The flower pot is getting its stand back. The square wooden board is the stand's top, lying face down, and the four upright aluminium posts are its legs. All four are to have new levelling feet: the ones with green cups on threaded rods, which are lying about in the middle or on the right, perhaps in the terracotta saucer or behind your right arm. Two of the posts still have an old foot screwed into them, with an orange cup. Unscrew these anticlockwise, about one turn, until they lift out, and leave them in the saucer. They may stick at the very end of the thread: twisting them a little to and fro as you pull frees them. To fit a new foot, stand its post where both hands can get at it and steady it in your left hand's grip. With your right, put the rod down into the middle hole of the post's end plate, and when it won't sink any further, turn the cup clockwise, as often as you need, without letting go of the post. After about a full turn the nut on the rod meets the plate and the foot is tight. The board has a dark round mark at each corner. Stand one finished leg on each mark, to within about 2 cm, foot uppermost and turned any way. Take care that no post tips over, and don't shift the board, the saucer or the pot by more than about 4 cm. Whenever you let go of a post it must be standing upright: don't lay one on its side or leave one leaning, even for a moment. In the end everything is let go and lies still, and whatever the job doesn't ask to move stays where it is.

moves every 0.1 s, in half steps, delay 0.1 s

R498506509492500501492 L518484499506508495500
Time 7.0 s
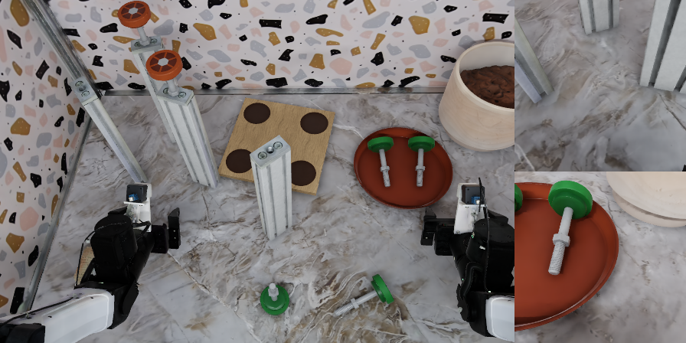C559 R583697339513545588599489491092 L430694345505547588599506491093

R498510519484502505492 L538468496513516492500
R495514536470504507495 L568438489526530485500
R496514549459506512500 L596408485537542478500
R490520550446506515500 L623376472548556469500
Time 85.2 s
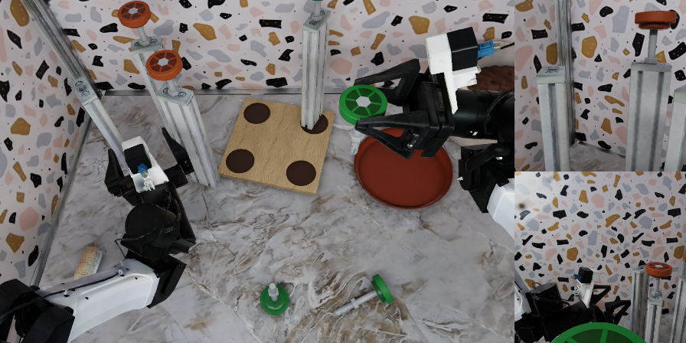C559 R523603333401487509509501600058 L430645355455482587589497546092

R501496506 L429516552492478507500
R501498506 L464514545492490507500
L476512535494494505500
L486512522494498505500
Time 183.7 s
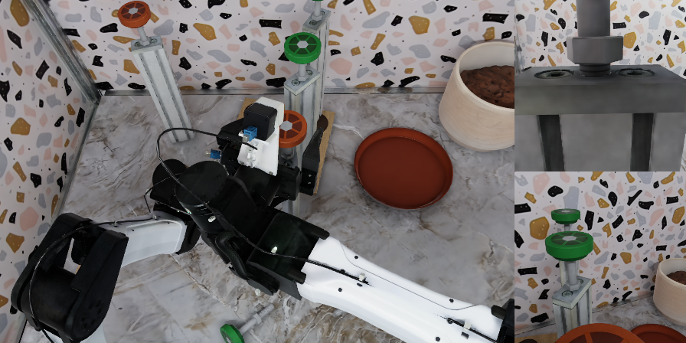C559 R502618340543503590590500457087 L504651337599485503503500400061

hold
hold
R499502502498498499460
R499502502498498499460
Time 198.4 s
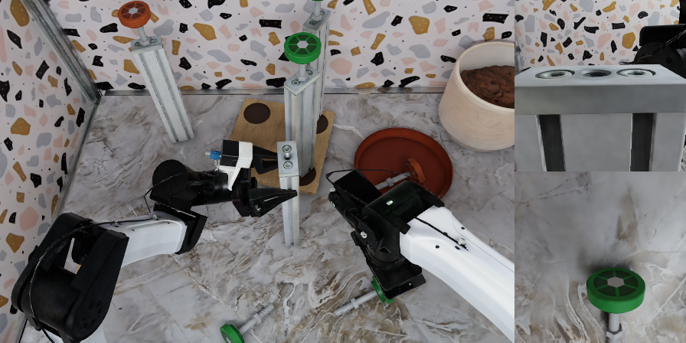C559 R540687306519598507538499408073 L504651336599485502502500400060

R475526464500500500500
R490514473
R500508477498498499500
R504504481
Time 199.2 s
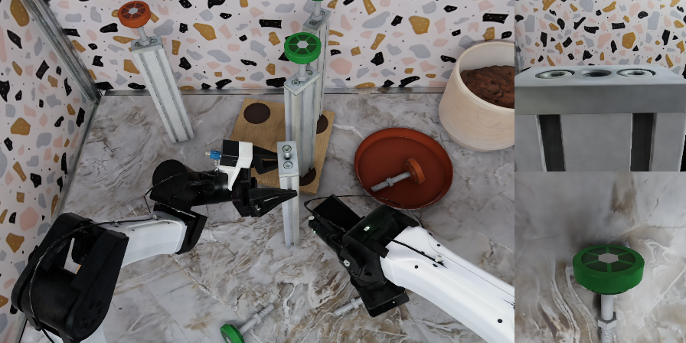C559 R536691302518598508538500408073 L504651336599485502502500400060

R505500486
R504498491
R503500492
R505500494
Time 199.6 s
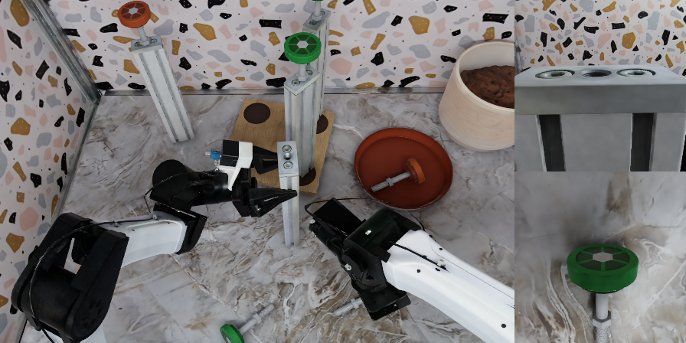C559 R537691301518598508539500408073 L504651336599485502502500400060

R504500495
R502500497
hold
hold
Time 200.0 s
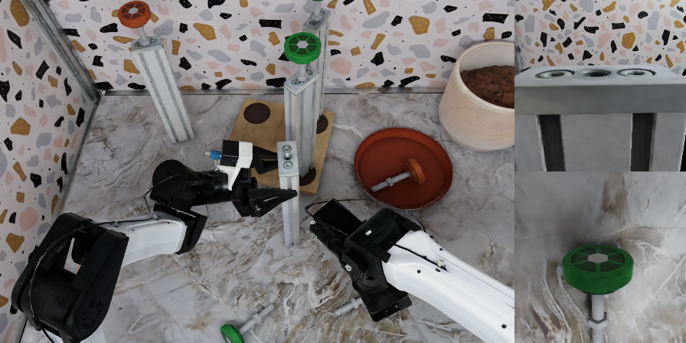C559 R537691301519598507539499408073 L504651336599485502502500400060

hold
R504510505499500502511
R507520510499500502511
R513536520500500503507
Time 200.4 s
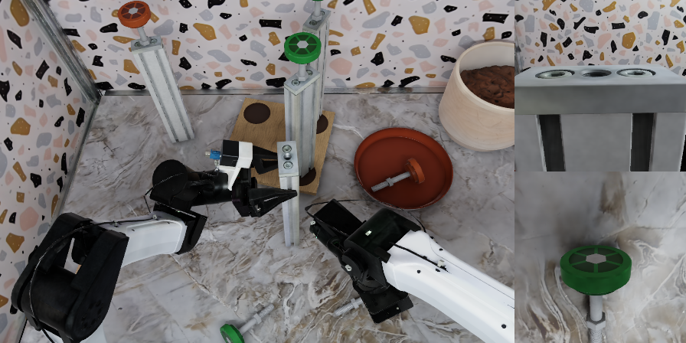C559 R538692300519598506539498408083 L504651336599485502502500400060

R516550529505498504500
R518564536506498505500
R516572539508496506500
R511566536506498505500
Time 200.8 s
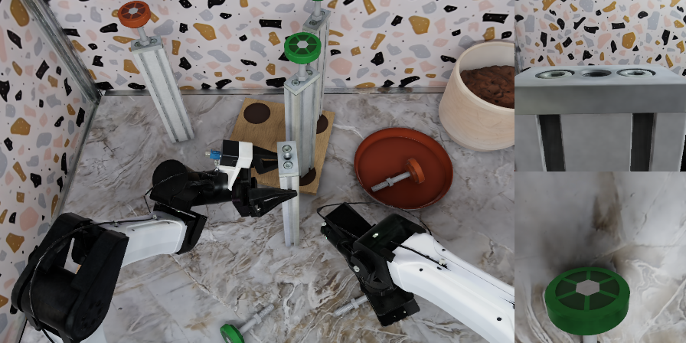C559 R542699302519598506537498407083 L504651336599485502502500400060

R508558529505498504500
R503542522
R502534517502498501500
R500524513
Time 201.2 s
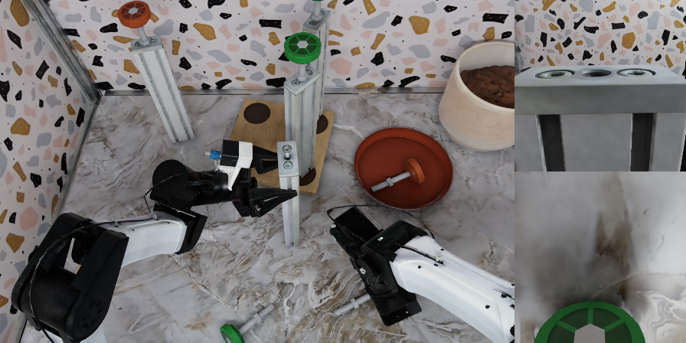C559 R544706303518598507537499407083 L504651336599485502502500400060

R503518510
R502514507
R501512508
R500510510
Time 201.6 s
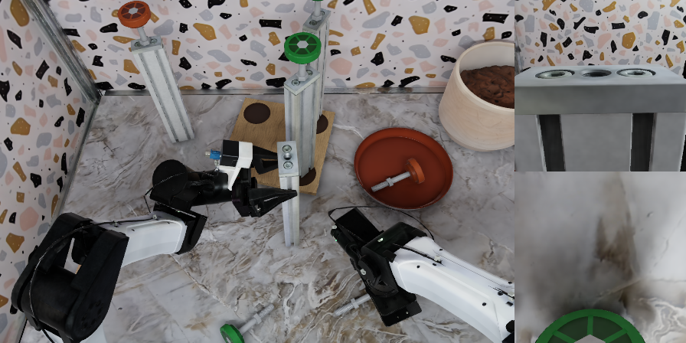C559 R544707303518598506537499407083 L504651336599485502502500400060

R500510510
R500510510
R500510507
R499508504
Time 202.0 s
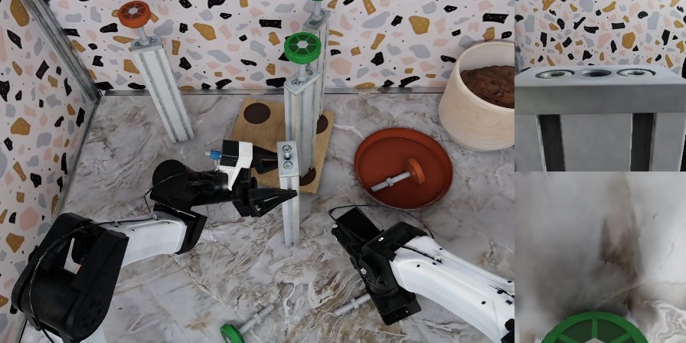C559 R544708304518598507537500407083 L504651336599485502502500400060

R499504502
hold
hold
hold
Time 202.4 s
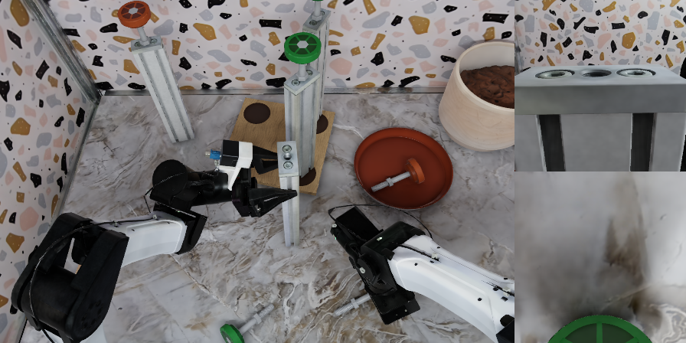C559 R544708304518598507538500407083 L504651336599485502502500400060

hold
R501500498498500499460
R501500498498500499460
R501500498498500499460
R500500500498500499460
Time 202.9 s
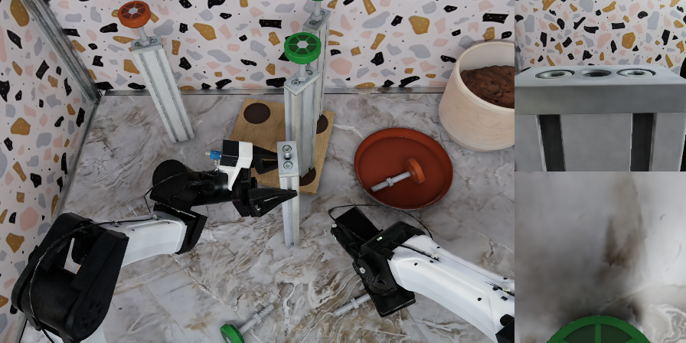C559 R544708304518598507538500407057 L504651336599485502502500400060

R500500500500500497460
R500498500500500497460
R499478502498496499490
R500456503500492500490
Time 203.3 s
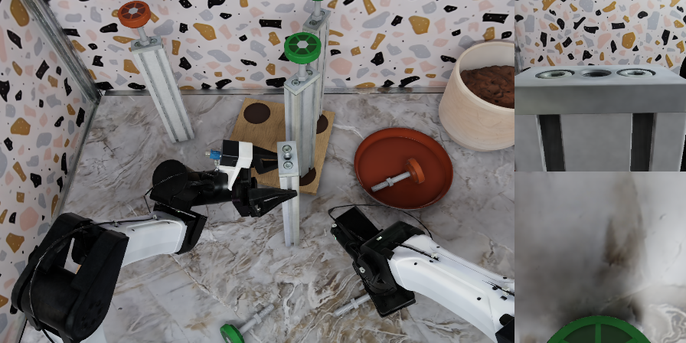C559 R544708304518598506538499407058 L504651336599485502502500400060

R489416514505476506490
R478382526512460517490
R458340546528432529490
R447316555538408539490
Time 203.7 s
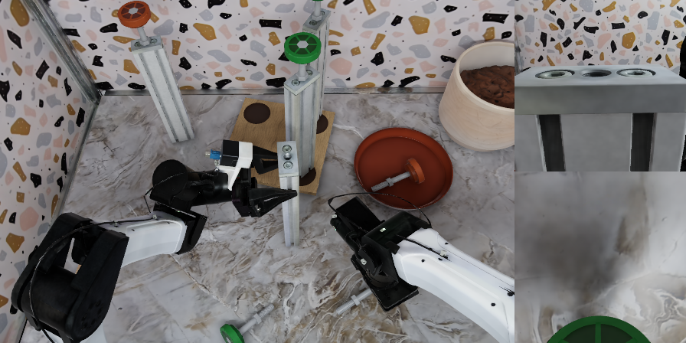C559 R542696307512599512552504414058 L504651336599485502502500400060

R437308558552394541490
R430306560559388541490
R424306555567388540490
R418298556574388541490
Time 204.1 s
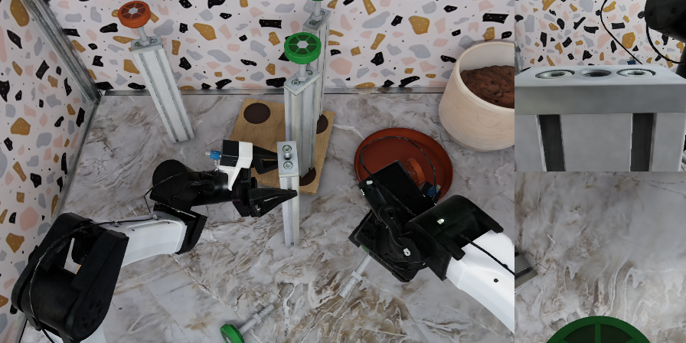C559 R535670316482593532581532451058 L504651336599485502502500400060

R417288548585390543490
R417274541592390547490
R418264529601392548490
R417254521610392550490
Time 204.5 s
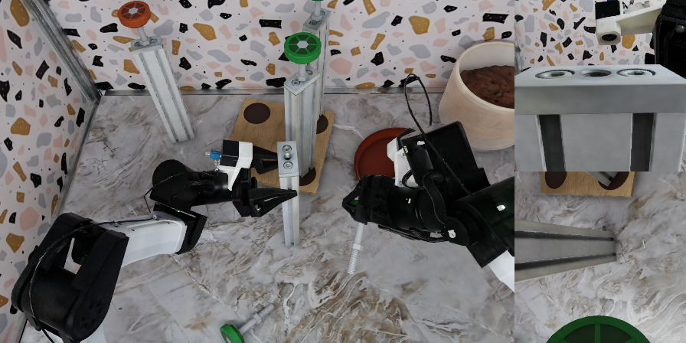C559 R527646323448575542583555504058 L504651336599485502502500400060

R416260519617392550490
R413268520623392549490
R411298526625392546490
R412318524629392544490
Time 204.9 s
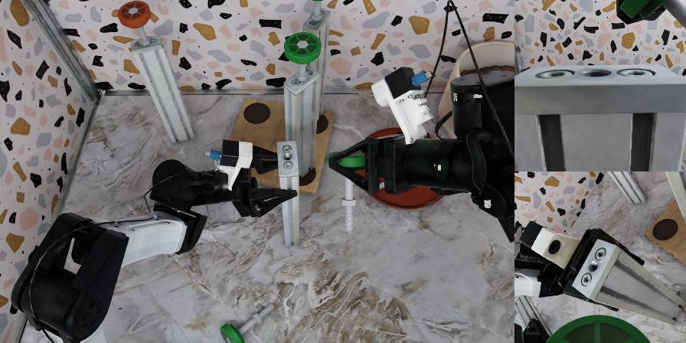C559 R518620330417541537555555562058 L504651336599485502502500400060

R418352513626392542490
R424378501624392541490
R436414482604400538490
R445444467584408535490
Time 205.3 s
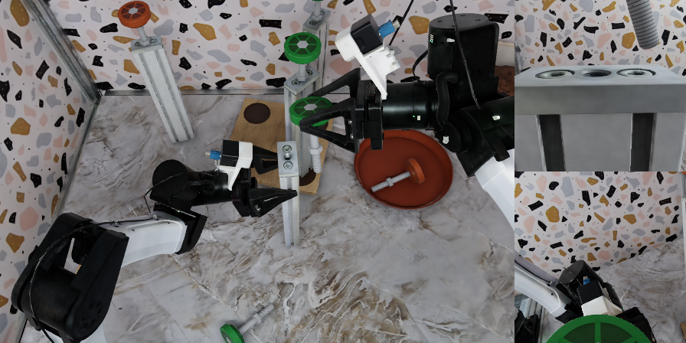C559 R506610340402516507511525596058 L504651336599485502502500400060

R461466456557430527490
R468476449536448519490
R484478451522466514490
R493474462518476513490
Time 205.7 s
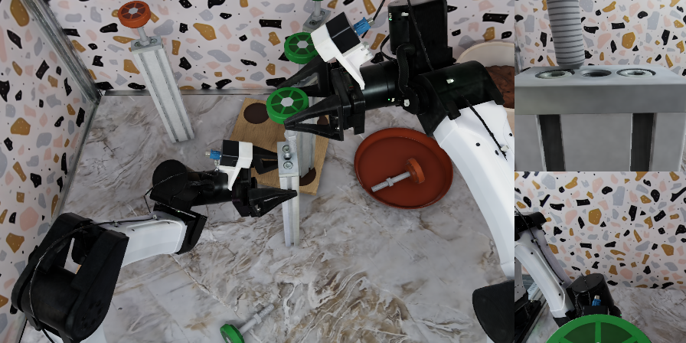C559 R500611340402509485486506599058 L504651336599485502502500400060

R496478469512482511490
R499474474510486510490
R498474476508488509490
R497474478507488508490
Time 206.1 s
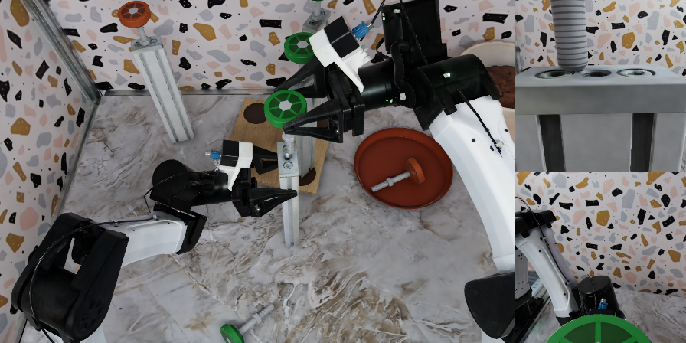C559 R500611339402509483483504599058 L504651336599485502502500400060

R498474479506490509490
R498474479506490509490
R498476479507490508490
R500476480507492508490
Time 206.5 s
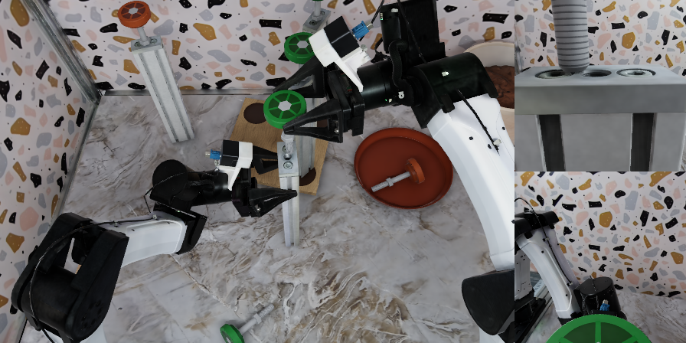C559 R499611339402507481481503598058 L504651336599485502502500400060

R500476483506494505490
R503480490506498505490
R505482494506500502490
R504490495
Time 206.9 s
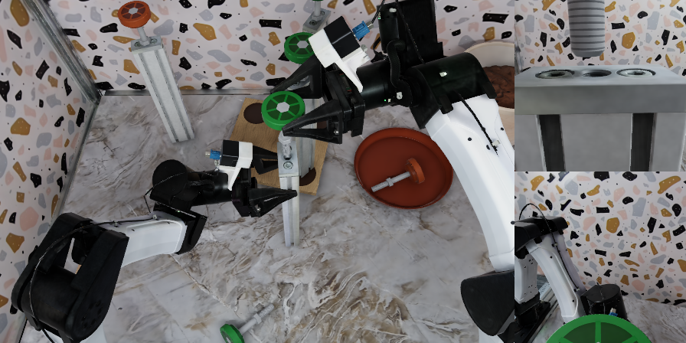C559 R499609337403506478478501597058 L504651336599485502502500400060

R504492495
R504492495
R502492497
R502494497
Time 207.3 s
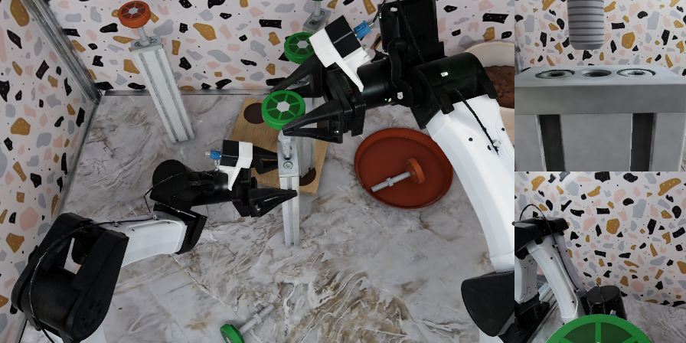C559 R499608336403505478478501597058 L504651336599485502502500400060

hold
hold
R500504503
R499504504
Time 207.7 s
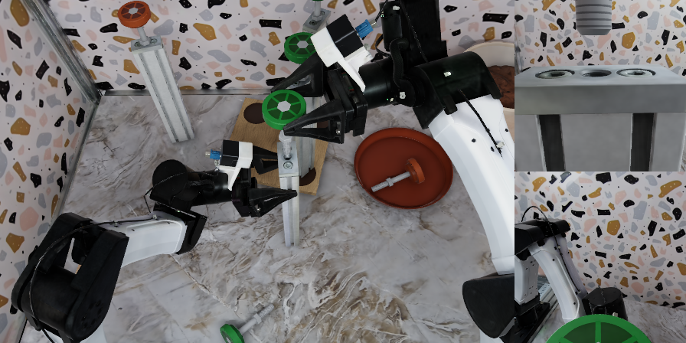C559 R499608336403505478478500597058 L504651336599485502502500400060

R499502504
R499502504
R499504504
R499508504
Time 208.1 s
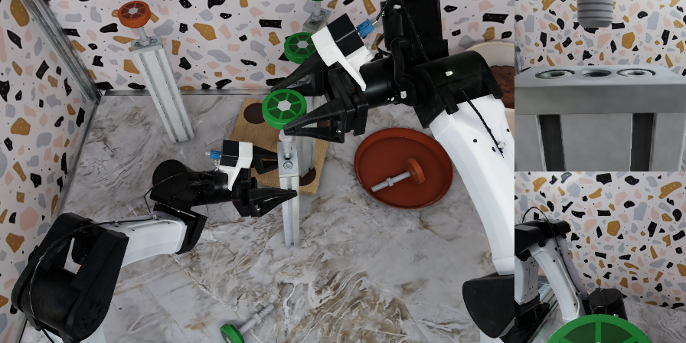C559 R499607336403505478478499597058 L504651336599485502502500400060

R498510506
R498508506
R499508504
R499508504
R499514504
R498520503
R498522503
R499518502
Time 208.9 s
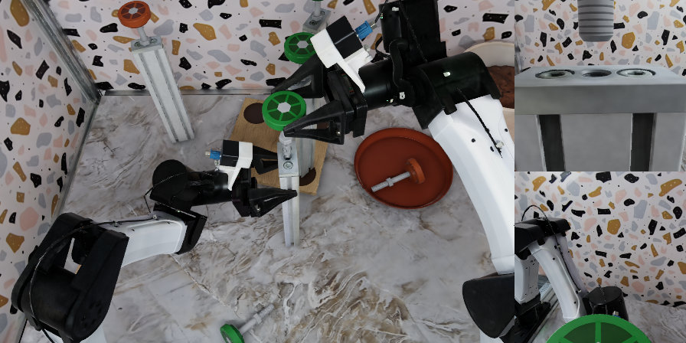C559 R499611336403506478478503597058 L504651336599485502502500400060

R501506498506500502490
R502502494508500503490
R502506494508500503490
R501516496
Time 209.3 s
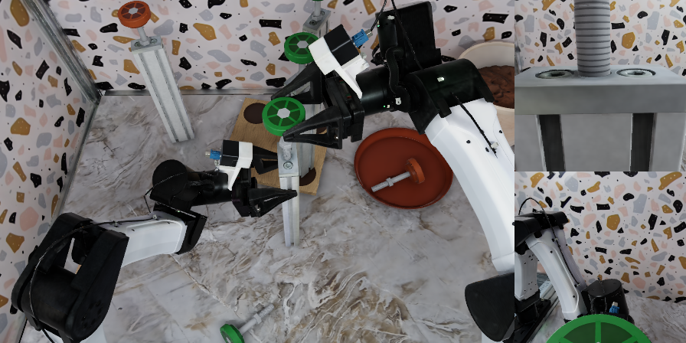C559 R499612336403506478478501598058 L504651336599485502502500400060

R500522500
R501518498
R502512497506500502490
R502512494508500503490
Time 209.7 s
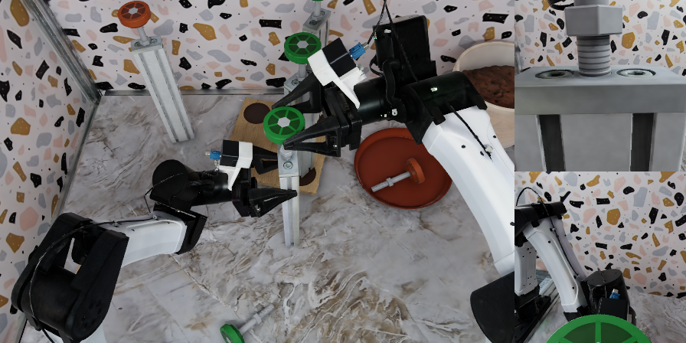C559 R499618337403506478478503598058 L504651336599485502502500400060

R501512496506500502490
R500516497
R500510500
R500508500
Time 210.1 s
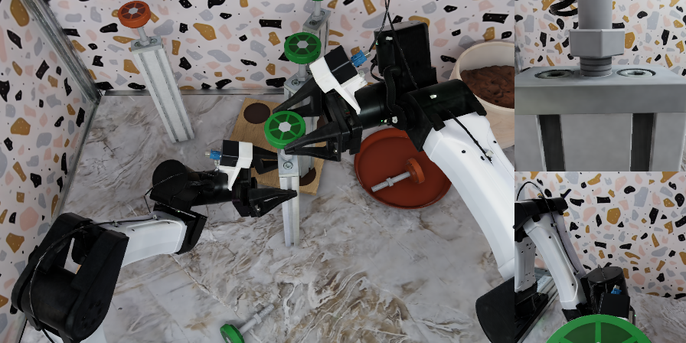C559 R499619336403506478478500598058 L504651336599485502502500400060

R502508501
R500508500
R500506500
R500508500
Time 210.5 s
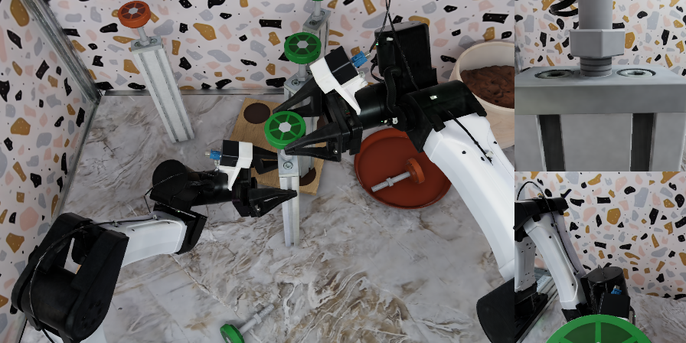C559 R499619336403506478478500598058 L504651336599485502502500400060

R500508500
R499506502
R499506502
R499506502 L499498504
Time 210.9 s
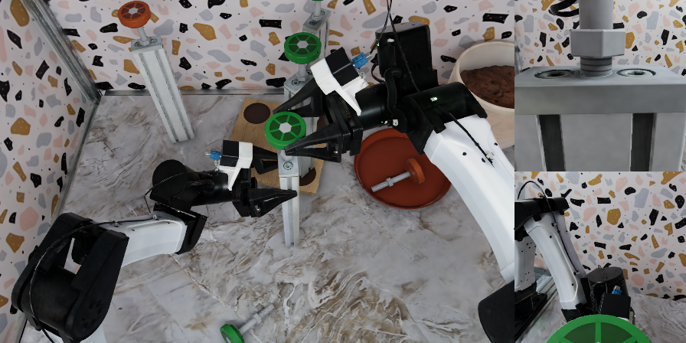C559 R499619336403505478478499598058 L504651336599485502502500400060

R500506503
R500506503
R499506502
R499504504498504499490
R497504508500508500490
R498500513501520498490
R494494518501530498490 L502500504
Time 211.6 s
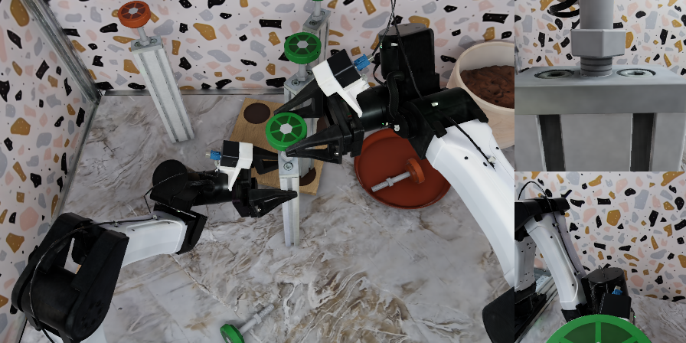C559 R500619335402505479479497598058 L504651336599485500500501400060

R495486534498558503490 L500500507
R495480546497584508490 L500500507
R504488555494612508490 L498500509498494499490
R512496564491626506490 L500500510497494498490
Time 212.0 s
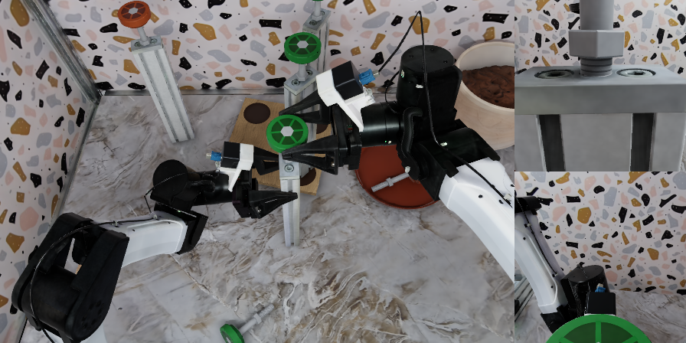C559 R500619335401505510509497600058 L504651335599485500500502400060

R521502563492630504490 L500500510497494498490
R529506559490630503490 L501500508497494498490
R536508552493626502490 L500500507
R542508544492624504490 L500500507
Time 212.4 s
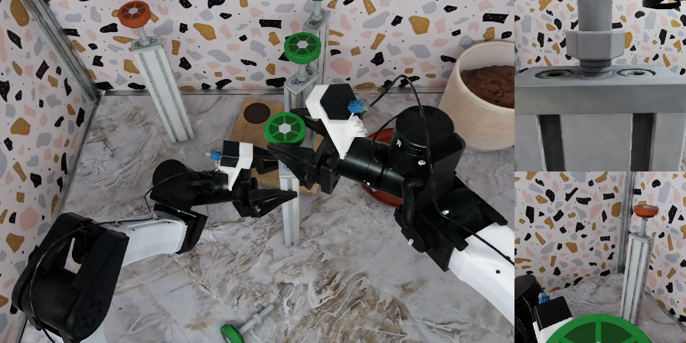C559 R499619337421506561561498579058 L504651336599485501501501400060

R548508536494624505490 L499500504
R551508528495624506490
R556506519496624505490
R556506515496628505490 L499500504
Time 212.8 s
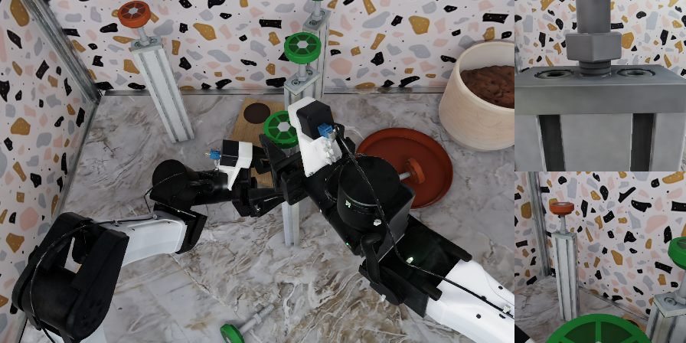C559 R500619338462506593593499538058 L503651336599485501501500400060

R554508508498628503490 L499500504
R554508498499628502490
R548508493501612498490
R541508488504598495490
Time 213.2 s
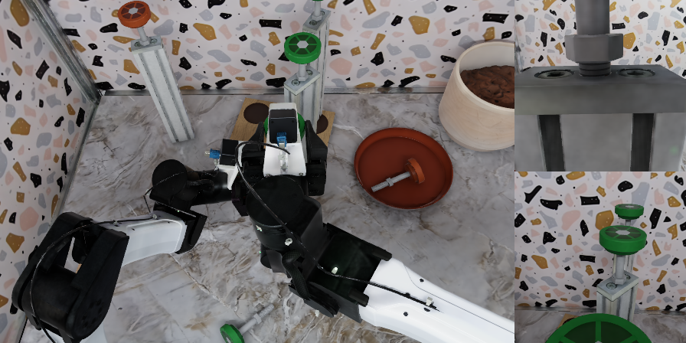C559 R500619339516506599599499484058 L503651337599484502502500400060

R529510492501566496490
R516510495497542498490
R511508496497526498490
R508506496500518497490
